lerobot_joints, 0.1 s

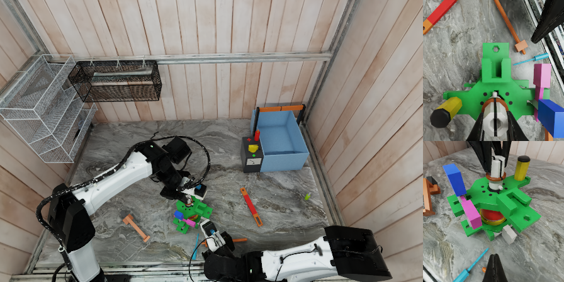R joints 89 61 15 8 49 31, 133 -62 101, 76 48 -43, 53 -85 0, 0. L joints -41 108 96 -72 21 72, 242 5 157, -17 -34 -93, -90 43 0, 24. Camera -115 -96 903, 63 1 -78, -2 -100 -3
{"right_j1.pos": 88.6, "right_j2.pos": 61.4, "right_j3.pos": 14.9, "right_j4.pos": 7.5, "right_j5.pos": 49.0, "right_j6.pos": 31.5, "right_grip.pos": 0, "left_j1.pos": -41.4, "left_j2.pos": 107.8, "left_j3.pos": 96.2, "left_j4.pos": -71.5, "left_j5.pos": 21.4, "left_j6.pos": 71.9, "left_grip.pos": 25}

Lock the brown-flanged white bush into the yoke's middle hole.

{"right_j1.pos": 88.6, "right_j2.pos": 61.4, "right_j3.pos": 14.9, "right_j4.pos": 7.5, "right_j5.pos": 49.0, "right_j6.pos": 31.5, "right_grip.pos": 0, "left_j1.pos": -41.3, "left_j2.pos": 107.7, "left_j3.pos": 93.8, "left_j4.pos": -69.2, "left_j5.pos": 21.4, "left_j6.pos": 71.9, "left_grip.pos": 0}
